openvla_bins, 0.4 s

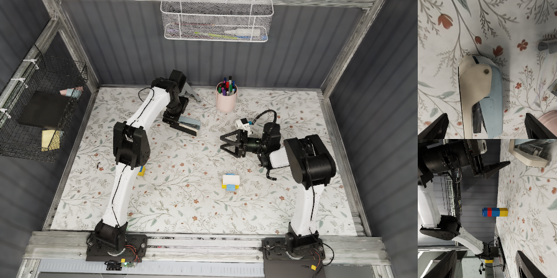R 57 14 969, -99 -8 11, 5 52 85, 66. L -132 -97 1096, 7 33 94, 34 -90 29, 83. Camera 940, 1 -54 -84

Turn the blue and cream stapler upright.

128 128 128 128 128 128 180 129 140 147 126 128 129 233
